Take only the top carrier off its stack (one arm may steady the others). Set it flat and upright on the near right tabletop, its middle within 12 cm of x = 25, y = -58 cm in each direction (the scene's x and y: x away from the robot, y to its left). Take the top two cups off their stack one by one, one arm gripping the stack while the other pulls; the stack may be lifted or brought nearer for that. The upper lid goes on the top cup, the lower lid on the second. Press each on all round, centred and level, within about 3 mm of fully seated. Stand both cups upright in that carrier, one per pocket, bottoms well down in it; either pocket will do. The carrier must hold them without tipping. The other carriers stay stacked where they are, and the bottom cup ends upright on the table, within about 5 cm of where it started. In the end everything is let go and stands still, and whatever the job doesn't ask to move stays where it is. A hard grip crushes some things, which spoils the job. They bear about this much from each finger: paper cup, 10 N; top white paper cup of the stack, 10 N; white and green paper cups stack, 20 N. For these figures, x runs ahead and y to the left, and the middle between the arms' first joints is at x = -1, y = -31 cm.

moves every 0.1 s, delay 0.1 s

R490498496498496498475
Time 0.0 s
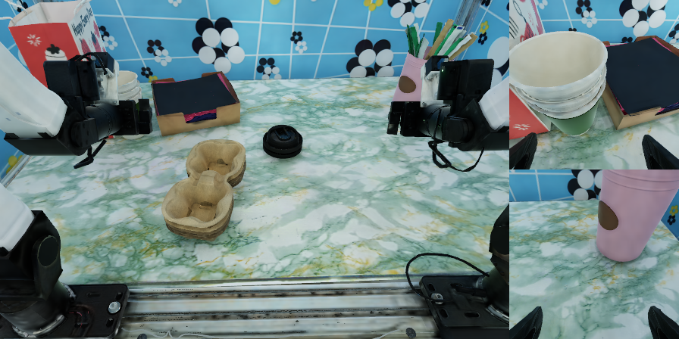C541 R588591397516546587599495484094 L432584394496538593600502503094

R480497491495492497475
R468493486493488495487
R459491482492484493500
R465495483491486493500
R466499482489486493500
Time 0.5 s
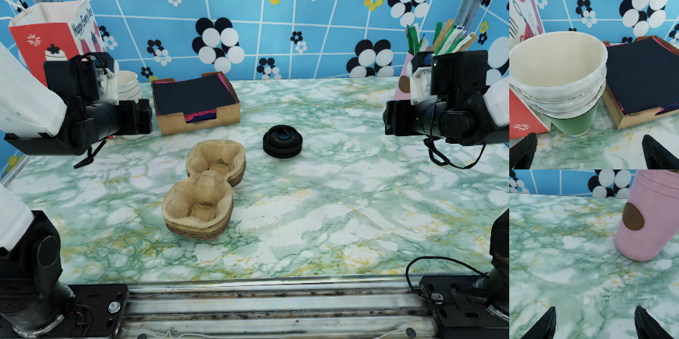C541 R577588393506550586599490499070 L432584394496538593600502503094

R466499482488486492500
R468495486490486493500
R466490486491486492500
R465491484491486492500
R467492485492486492500
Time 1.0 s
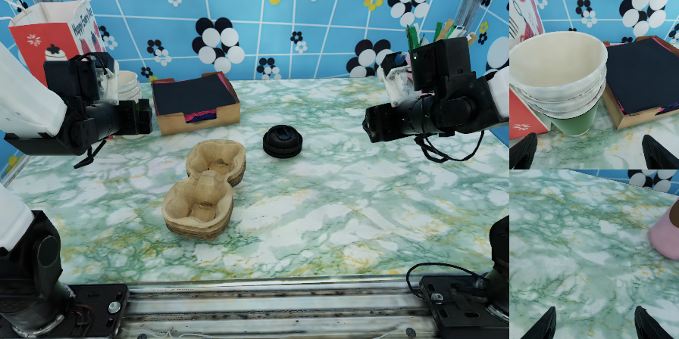C541 R562588386494562579597484520070 L432584394496538593600502503094

R469491485492487492500
R468491484491487491500
R470489486492488492500
R468488485492487492500
R469490483491487492500
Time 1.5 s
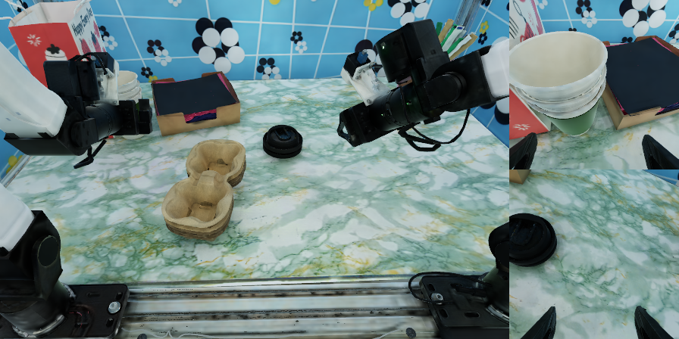C541 R548586380485570569589480540070 L432584394496538593600502503094

R471492484492487492500
R469494483491487491500
R468495482490486491500
R470495483491487492500
R469494483491486492500
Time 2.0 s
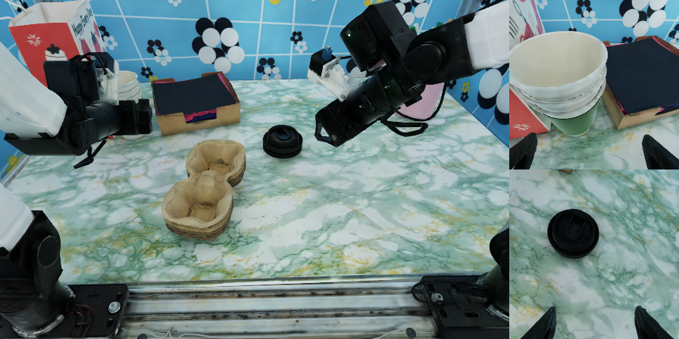C541 R534583373479579558578478558070 L432584394496538593600502503094

R467495481490485492500
R468496482491486493500
R467497481491485493500
R466498479490484492500
R468498481491485493500
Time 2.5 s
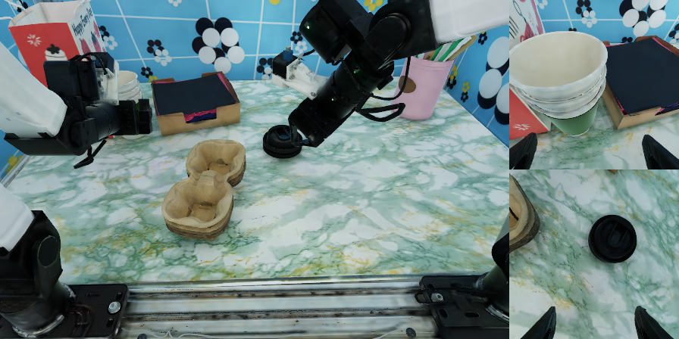C541 R520582367477586546565478573070 L432584394496538593600502503094

R466498480490484493500
R466500478489484492500
R469500480490485493500
R467502478490484493500
R468503476489483492500
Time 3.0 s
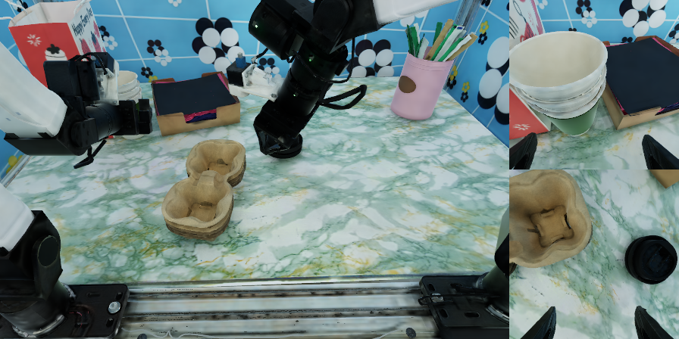C541 R506583361477592532549483585070 L432584394496538593600502503094

R469502478490485493500
R470503478490485493500
R475503478491486493500
R477503480491486493500
R480503481492488494500
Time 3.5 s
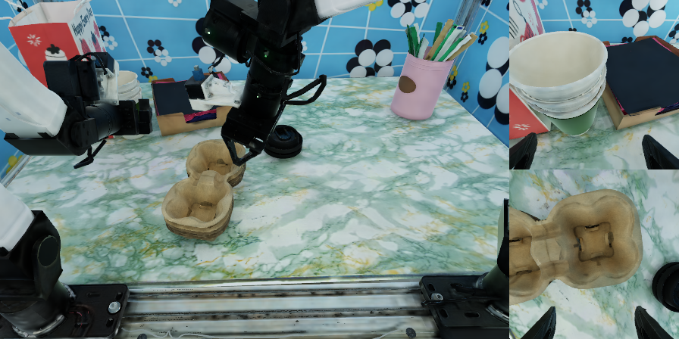C541 R493584354479596519533489594070 L432584394496538593600502503094

R490502485494491495500
R492502487494492495500
R493501488495493496500
R490501489495493497500
R491502488495493497500
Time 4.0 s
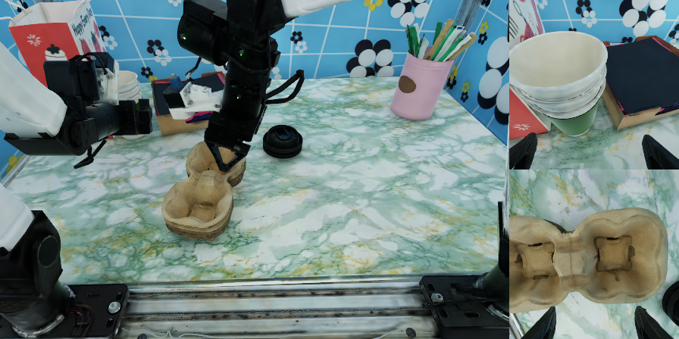C541 R488585351481597513525492597070 L432584394496538593600502503094

R492501488495494497500
R491501489496494497500
R491501489496494497500
R493501490496494497500
R497501491497495497500
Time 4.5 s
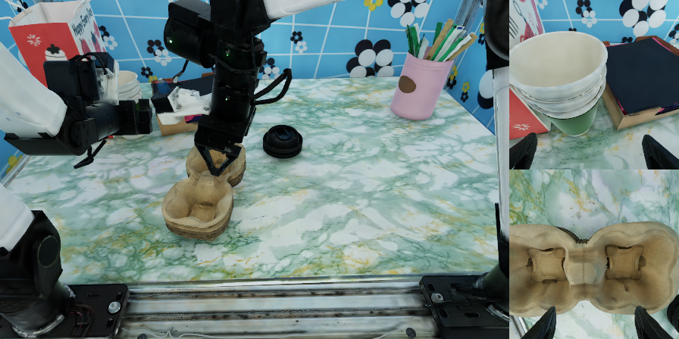C541 R484585349482598509520495598070 L432584394496538593600502503094

R500501493497497497500
R500500493497497498500
R499500494498497498500
R499500494498497499500
R499501495
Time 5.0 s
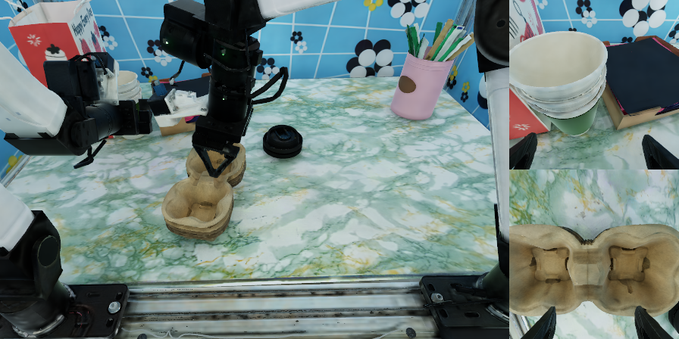C541 R484585349483598507518496598070 L432584394496538593600502503094

R500501496
hold
hold
hold
hold
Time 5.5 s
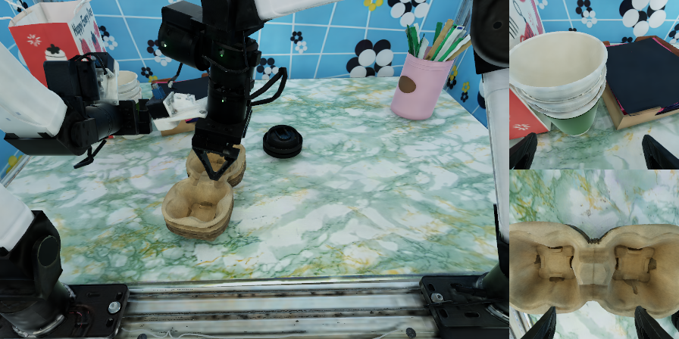C541 R484586347484599506517497599070 L432584394496538593600502503094

R494507501500501500500
R489516501
R487524502
R488525502501502501500
R490521503501503502500
R494516503501503502500
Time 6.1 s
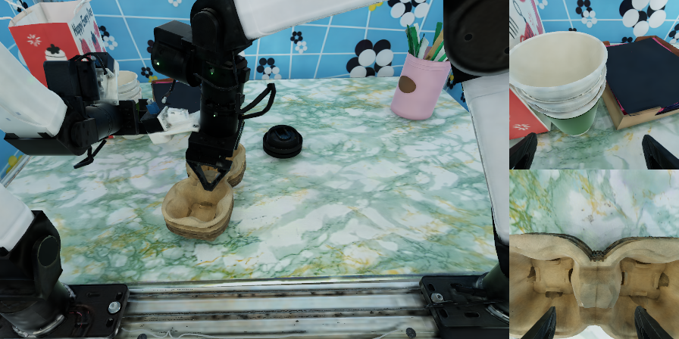C541 R481592347484599505516497599070 L432584394496538593600502503094

R497517502
R499519501
R500519501
R500518500
R500517500
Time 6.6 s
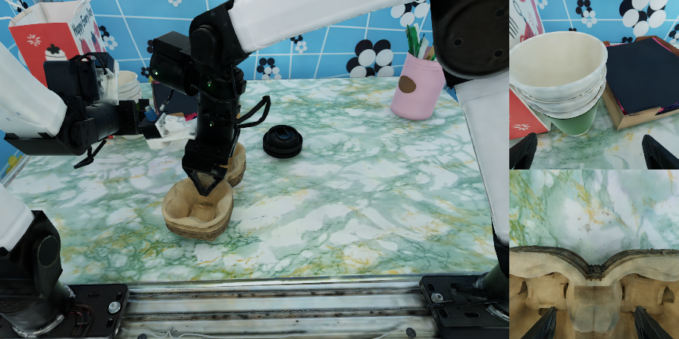C541 R479596348483598506516497599070 L432584394496538593600502503094

R501517500
R502515499
R503513499
R503510499
R503509499
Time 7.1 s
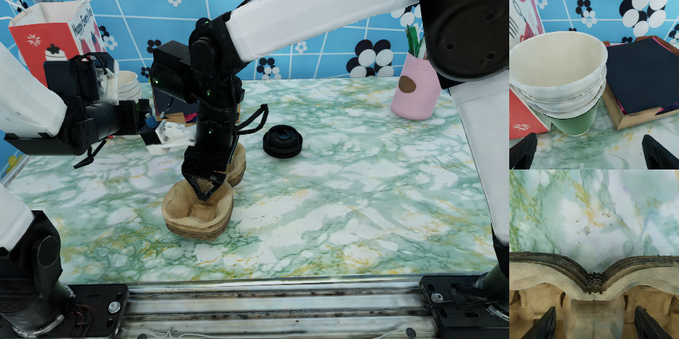C541 R478598348483598506516497599070 L432584394496538593600502503094

R503509499
R504509499
R503507499
R502504500
hold
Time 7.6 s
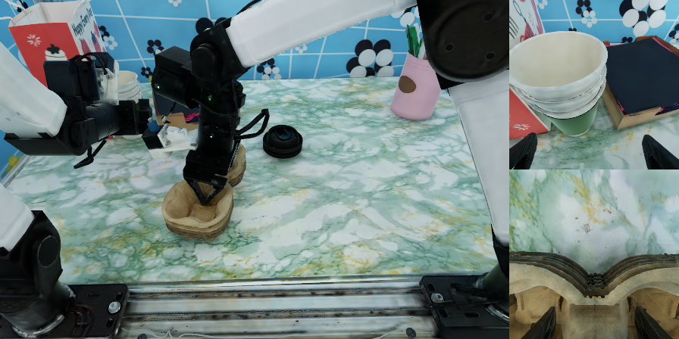C541 R479601348484599506518497598070 L432584394496538593600502503094

hold
hold
R501500501501500499472
R501500500501500499472
R501500500500500499485
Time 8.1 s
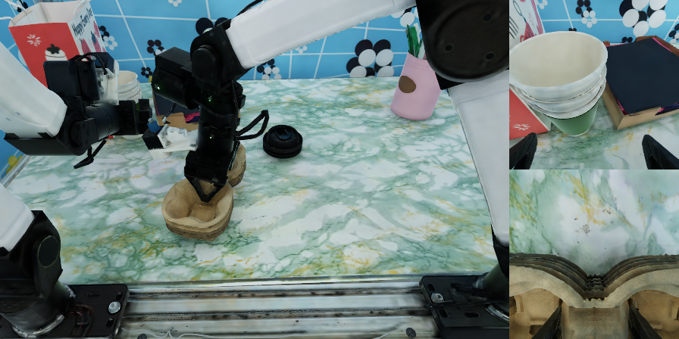C541 R479601348484598506518497598046 L432584394496538593600502503094

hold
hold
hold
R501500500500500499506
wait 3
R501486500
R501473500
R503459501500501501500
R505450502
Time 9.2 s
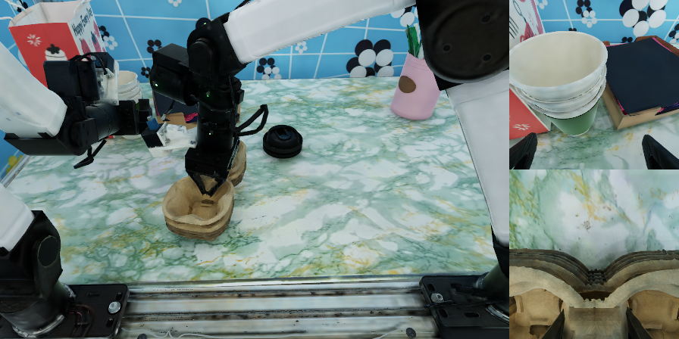C541 R479597348486599505518497598046 L432584394496538593600502503094

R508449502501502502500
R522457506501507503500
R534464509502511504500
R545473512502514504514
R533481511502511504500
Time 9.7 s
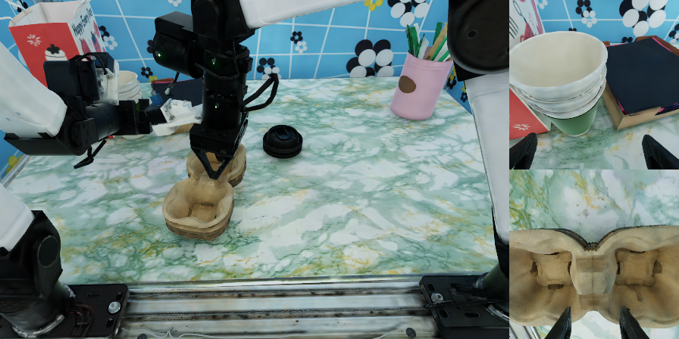C541 R488587348489599505525498597048 L432584394496538593600502503094

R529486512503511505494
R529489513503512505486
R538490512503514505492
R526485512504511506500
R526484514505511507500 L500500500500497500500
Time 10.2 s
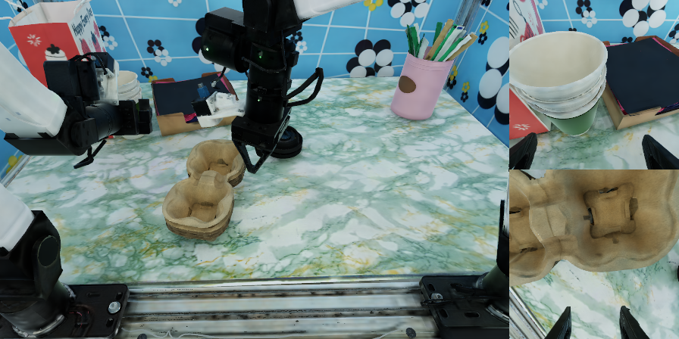C541 R504588352492600505540498592042 L432584394496538593600502503094

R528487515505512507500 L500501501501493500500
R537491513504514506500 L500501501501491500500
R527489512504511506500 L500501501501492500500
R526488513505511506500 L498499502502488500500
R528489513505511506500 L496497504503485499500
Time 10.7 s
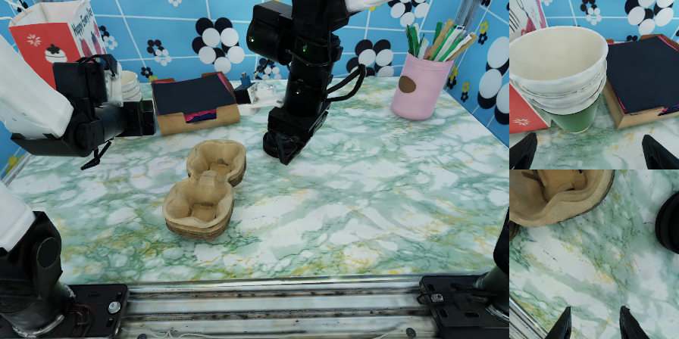C541 R516587356492599508552497585042 L432585393490538592599503510094

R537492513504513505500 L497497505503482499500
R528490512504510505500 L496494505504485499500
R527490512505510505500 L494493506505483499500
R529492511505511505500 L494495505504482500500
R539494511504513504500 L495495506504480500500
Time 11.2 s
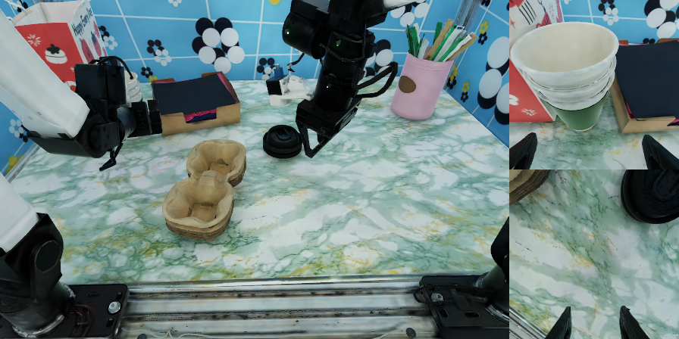C541 R530587359493599510564497577042 L433586394475538589596503526094

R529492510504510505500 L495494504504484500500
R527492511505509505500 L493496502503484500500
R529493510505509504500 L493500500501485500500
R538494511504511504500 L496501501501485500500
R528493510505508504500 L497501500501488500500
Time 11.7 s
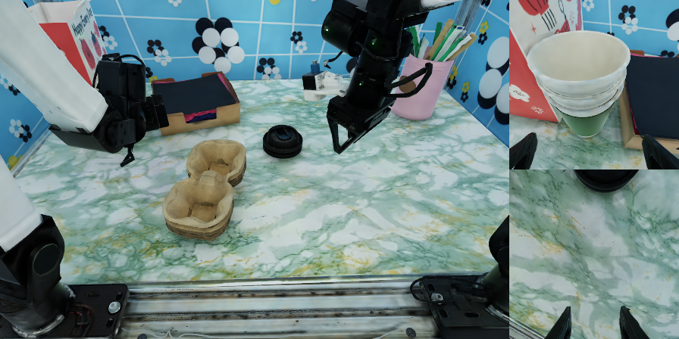C541 R545587363495599511577496564042 L432585396461534585591501541094

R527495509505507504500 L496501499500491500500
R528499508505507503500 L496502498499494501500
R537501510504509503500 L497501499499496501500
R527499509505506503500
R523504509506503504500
